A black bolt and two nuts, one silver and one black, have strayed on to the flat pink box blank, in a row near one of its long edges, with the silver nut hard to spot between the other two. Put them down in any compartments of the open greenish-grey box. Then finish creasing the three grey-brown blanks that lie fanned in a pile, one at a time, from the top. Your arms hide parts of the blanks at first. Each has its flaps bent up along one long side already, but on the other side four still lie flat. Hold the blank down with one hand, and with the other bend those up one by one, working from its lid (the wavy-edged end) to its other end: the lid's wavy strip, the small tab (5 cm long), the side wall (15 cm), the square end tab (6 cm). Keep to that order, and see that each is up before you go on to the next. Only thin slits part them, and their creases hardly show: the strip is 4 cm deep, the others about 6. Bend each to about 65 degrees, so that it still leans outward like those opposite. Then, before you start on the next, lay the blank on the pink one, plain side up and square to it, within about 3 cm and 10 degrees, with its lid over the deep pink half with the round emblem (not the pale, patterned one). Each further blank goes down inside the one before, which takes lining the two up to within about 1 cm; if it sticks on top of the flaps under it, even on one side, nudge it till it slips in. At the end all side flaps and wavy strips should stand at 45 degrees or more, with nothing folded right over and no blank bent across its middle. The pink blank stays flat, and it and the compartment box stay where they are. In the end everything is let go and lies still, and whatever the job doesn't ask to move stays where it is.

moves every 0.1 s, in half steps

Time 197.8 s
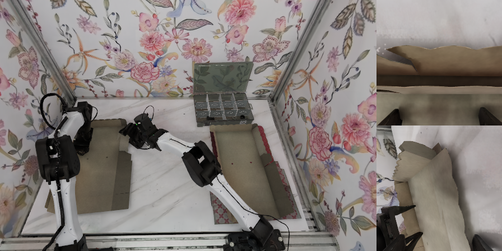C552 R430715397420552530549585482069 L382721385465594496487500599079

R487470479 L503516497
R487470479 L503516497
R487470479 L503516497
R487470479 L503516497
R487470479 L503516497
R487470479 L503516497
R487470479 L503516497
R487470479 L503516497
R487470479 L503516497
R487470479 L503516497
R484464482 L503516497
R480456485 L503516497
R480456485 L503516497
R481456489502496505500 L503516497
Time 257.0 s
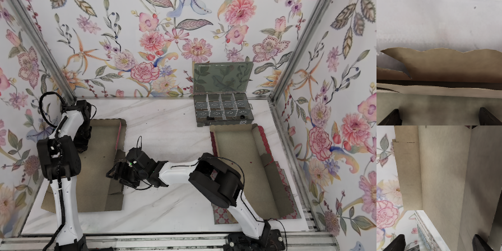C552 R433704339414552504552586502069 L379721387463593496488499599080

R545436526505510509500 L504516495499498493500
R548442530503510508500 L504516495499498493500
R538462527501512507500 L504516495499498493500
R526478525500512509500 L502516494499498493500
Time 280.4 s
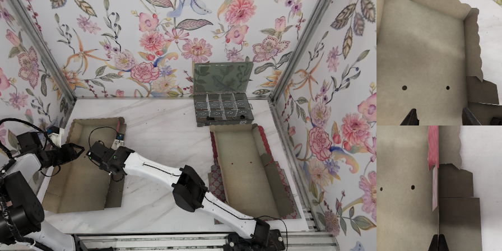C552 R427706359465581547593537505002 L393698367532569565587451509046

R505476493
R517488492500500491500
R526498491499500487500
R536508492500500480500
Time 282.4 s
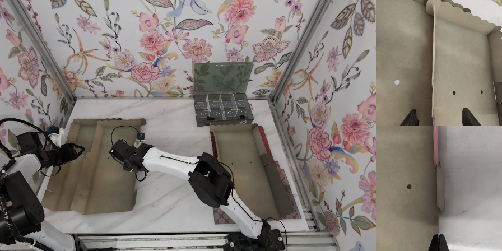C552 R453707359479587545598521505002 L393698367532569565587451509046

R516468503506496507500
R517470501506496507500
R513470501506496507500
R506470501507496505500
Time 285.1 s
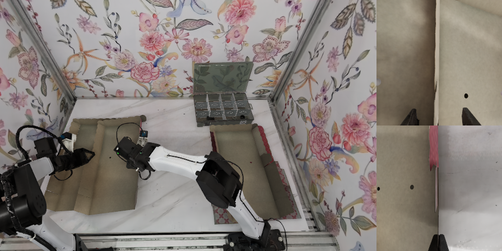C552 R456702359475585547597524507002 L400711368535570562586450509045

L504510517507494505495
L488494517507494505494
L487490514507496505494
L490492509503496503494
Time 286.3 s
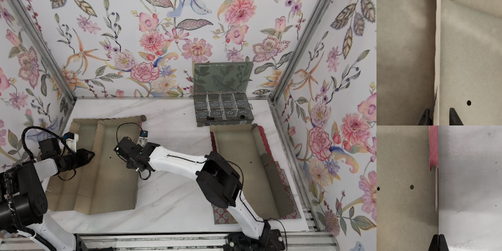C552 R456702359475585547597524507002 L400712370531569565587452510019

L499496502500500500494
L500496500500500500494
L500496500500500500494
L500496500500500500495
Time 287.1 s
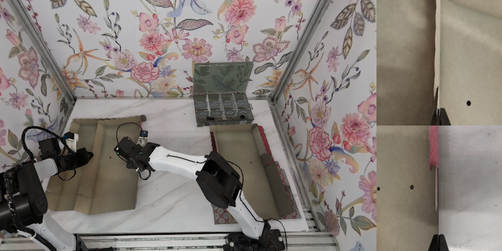C552 R456702360475585547597524507002 L400712370532569565587452509002

hold
hold
R512486497499500506500 L510466498499500506507
R522468494498500514500 L518436495501500513500
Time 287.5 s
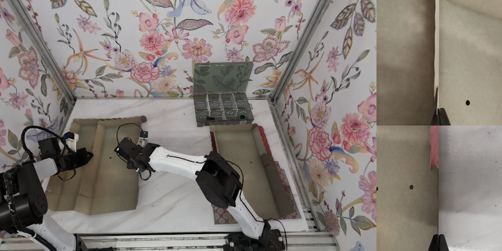C552 R457704359476585547597523508002 L401710369532570564587452509002

R530446491498500521500 L525410493499500522500
R529408493500500530500 L523398497500498526500
R514404497500500530500 L507430499500496520500
R503428497499498523500 L493472497499494513500
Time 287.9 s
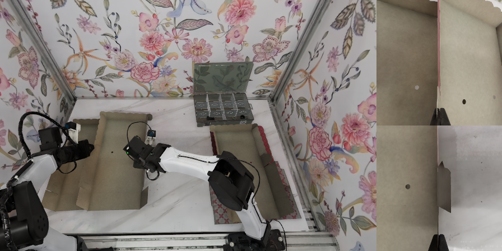C552 R462698359470583548595530507002 L407695370527571566591460505002

R493458495496496514500 L486506492495494507500
R494476493496496509500 L490516493494494504500
R495476496496498509500 L491514496496496505500
R497476497498498510500 L493512497
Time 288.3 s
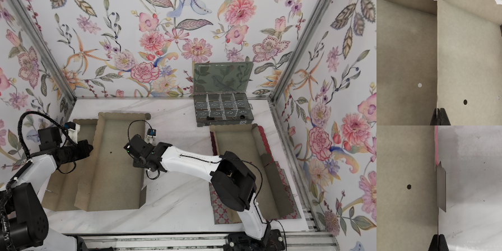C552 R462697358468582547594532507002 L406695369525572565592461507002

R496476498499498508500 L492510499
R497478497499500506500 L494508499
R497480497 L496508500
R499486497 L497506501
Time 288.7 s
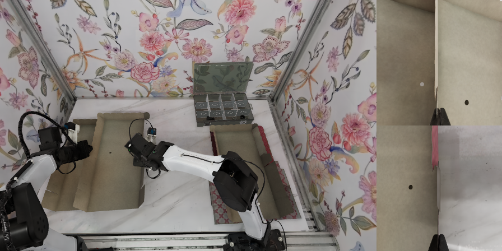C552 R461695358466582546593535507002 L406696368524573564592463509002

R499492497 L497506501
R498496499 L499504502
hold
hold
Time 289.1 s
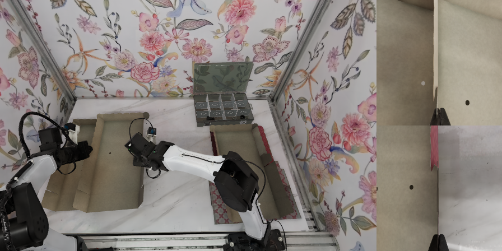C552 R461694358465582546593535507002 L405696368523573564592463509002

L500500504
hold
hold
hold
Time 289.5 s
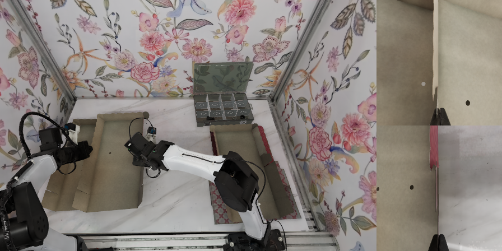C552 R461694358465582546593536507002 L405696368523573564592463509002

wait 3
R511498500502496501500 L506496502499492497500
R520494498503494503500 L514494502497484497500
R547490492501492503500 L535490500497478497500
R570486489501490503500 L552484496496474498500
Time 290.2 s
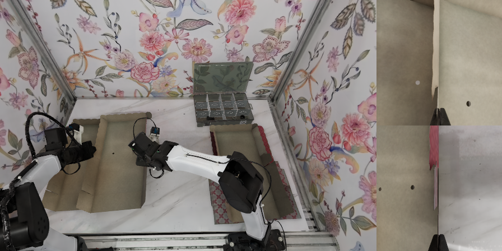C552 R466693358466582546593535507002 L410698368523575562592463511002

R580486487499488502500 L559472495500474500500
R581486485499488502500 L556464496504474500500
R568492484499488502500 L545468498504474500500
R568500479497488501500 L543472497503474499500
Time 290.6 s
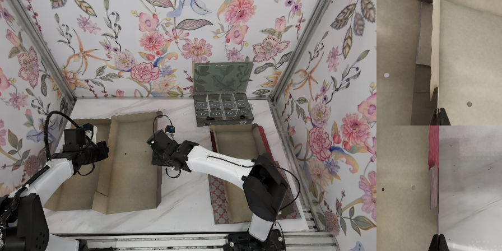C552 R480689357465581547593535508002 L425696367522575562592463513002

R573506477496488498500 L545472498502474501500
R571508476494486498500 L543472497504476502500
R573506473494484498500 L544470495504476502500
R576508470493482497500 L545470496504474502500
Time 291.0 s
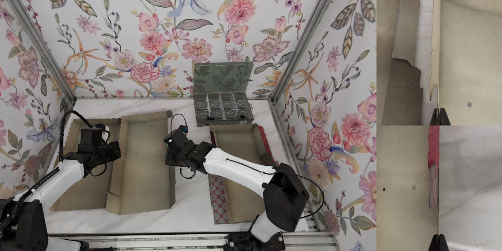C552 R493687356464581547593536509002 L437694366521575562592463514002

R573514466492482494500 L541472496504476502500
R575516463490480493500 L544468499506476502500
R577518464490478493500 L546464505506476502500
R583520460490476493500 L553458508507478503500
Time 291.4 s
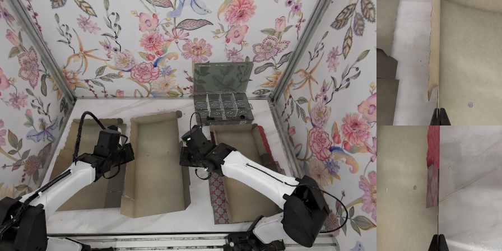C552 R506684355463581546593536510002 L450693364520575562592463515002

R583520460490476493500 L556460511507480503500
R577522459489474495500 L556470511505482504500
R573526458486472496500 L556478511503484503500
R549530458486472496500 L532482512502484505500
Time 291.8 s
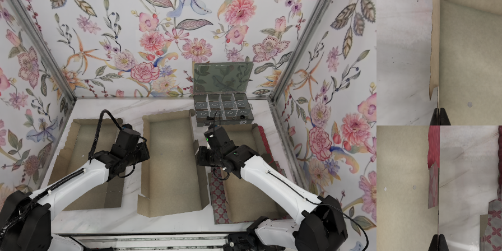C552 R520682355463580546593536511002 L464690364521574564592462514002

R545530461488472497500 L535482511502486505500
R548528464490474498500 L539482510504488506500
R555528465489474500500 L552482512504490506500
R560524467489474500500 L560480513504492506500
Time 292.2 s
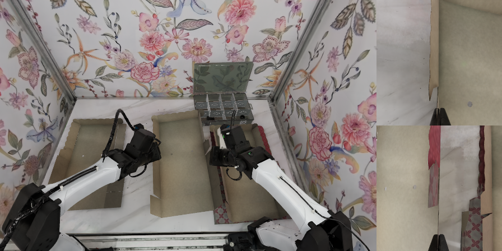C552 R531681355463580547592536512002 L475689364521574563592463513002

R558522471491474500500 L562482512501492507500
R535526469491474500500 L537486510501492507500
R535526469492472503500 L540490509501492507500
R542524474494472504500 L545492506499490508500
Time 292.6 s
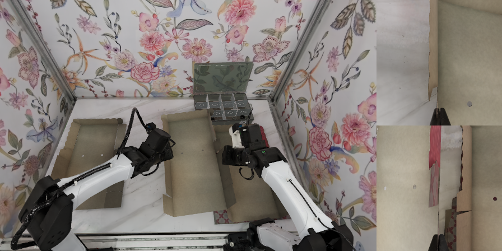C552 R542681356463580547593536512002 L486688365522574564592463512002

R533524473494472504500 L539490510501492507500
R539524475494474504500 L544492508499492508500
R541520481496474505500 L543496506499492508500
R527520479496476505500 L534494508499492508500
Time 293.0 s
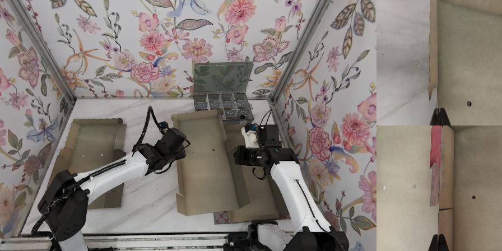C552 R552681356463580547593536512002 L496688365522574563592463511002

R531518483496474505500 L536498507500492511500
R536514487498474506500 L537500505497490512500
R524512489497476507500 L527496507500492511500
R531510489498476506500 L531498505499492513500
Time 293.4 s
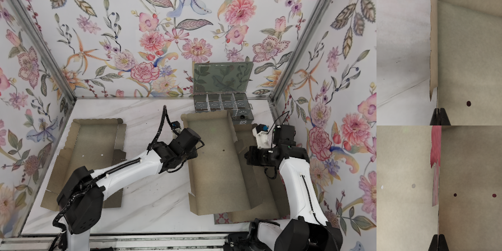C552 R563683356463581546593535512002 L507689366522575563592464511002

R535506494499476506500 L531500505498490514500
R533504495501478507500 L532498507499492513500
R540508493500480504500 L535504504499492513500
R544510495502480505500 L533510499495492515500
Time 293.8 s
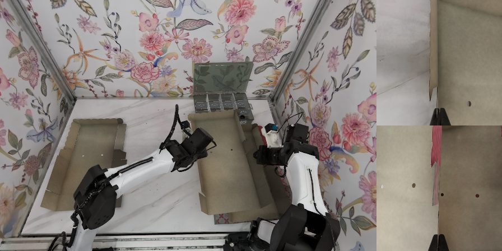C552 R572683357464581546593535512002 L516688367521575563593464512002

R537508496502480505500 L528506501498492514500
R545512496501482507500 L534510497498492514500
R548514495501486507500 L535514494498494514500
R543512497501486507500 L530512496498494514500
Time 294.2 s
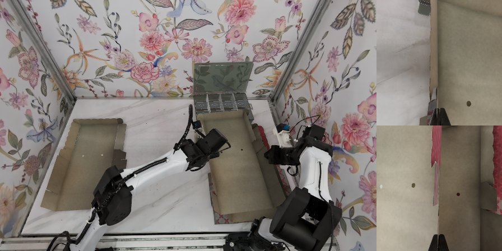C552 R584684358464581546593534512002 L529689367522575563592464512002

R544516493501490507500 L532518492498496514500
R540516493501492507500 L526520490497496516500
R528514495503492508500 L515516491497496516500
R526516496501494507500 L509520489497496516500
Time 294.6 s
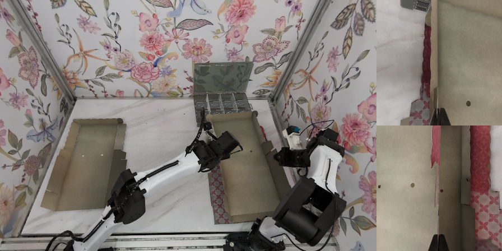C552 R593685357465582545594534510002 L538690367522574563593464510002

R520514498502494510500 L506518487495496515500
R522512499502496510500 L505516489498496514500
R515510500502496510500 L502514490499496513500
R506508501502496512500 L495514491499496513500
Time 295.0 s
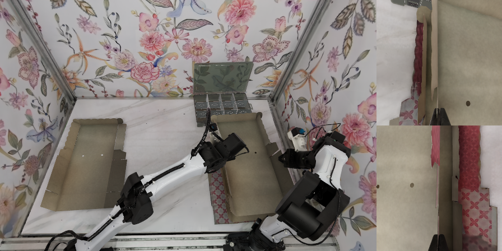C552 R598687357466582545594534509002 L542691367523574564593464509002

R503506503502498512500 L494510493498496510500
R501506503502498512500 L495510496499496508500
R499508502502498512500 L494510493499496508500
R495508502502500512500 L493508495499496506500
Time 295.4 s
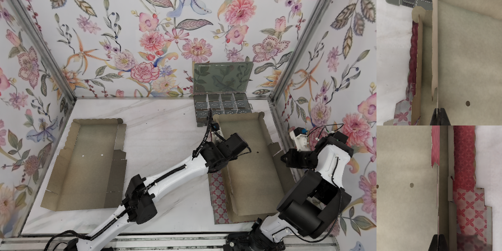C552 R600687357466582545594534509002 L545691367523573564592463509002

R492508503501500513500 L495504496500498504500
R490506502501500513500 L494502498
R490506502501500513500 L493502497500496504500
R490506502501500513500 L493502495500498504500
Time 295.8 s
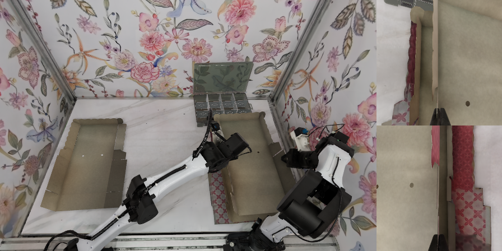C552 R601687357467582546594534508002 L545690367524573564592462509002

R488508503501500513500 L492504494499496506500
R488506503502500512500 L492504494499496506500
R488502502502500510500 L492502494500498504500
R489500500502500510500 L491506496
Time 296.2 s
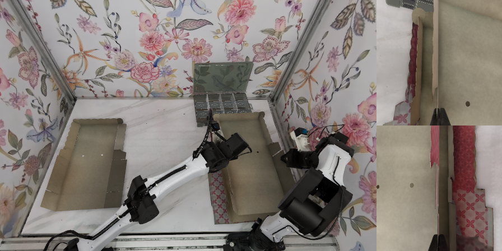C552 R600687357464581546593537508002 L544692368522573564593464510002

R490502498501500507500 L491504496
R497504501 L496474498
R502504501 L498466499
L498468499
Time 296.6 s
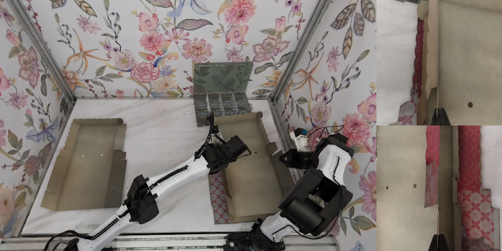C552 R599688357462580546592539508002 L543695367520574564594466510002

L499470497
L501474498
L501490498
L501508498
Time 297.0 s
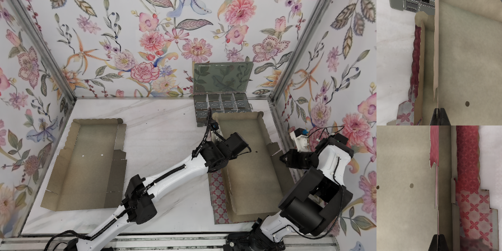C552 R599688357462580547592539508002 L543689367522572566593464510002

L503518499
L503516499
R496510500 L500526500
R496522500 L498536499497498503500
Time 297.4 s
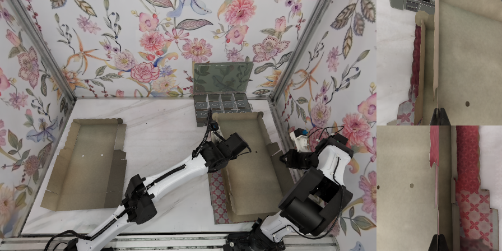C552 R599689357462580546592539508002 L543691367521573565593465510002

R496532500 L498544499
R500534504 L502532501
R505534509 L505528504
R507536509 L507520505505500493500
